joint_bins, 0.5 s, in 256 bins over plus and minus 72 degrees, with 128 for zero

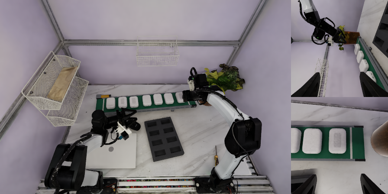R joints 9 103 90 -42 2 2, 465 -226 186, 56 7 -82, 12 -99 0, 71. L joints -7 80 28 52 66 89, 296 114 227, 29 -96 -1, -2 0 -100, 64. Camera -119 70 887, 64 -2 -77, -2 -100 1

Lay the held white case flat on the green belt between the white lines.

128 128 128 128 128 128 197 128 128 128 128 128 128 178
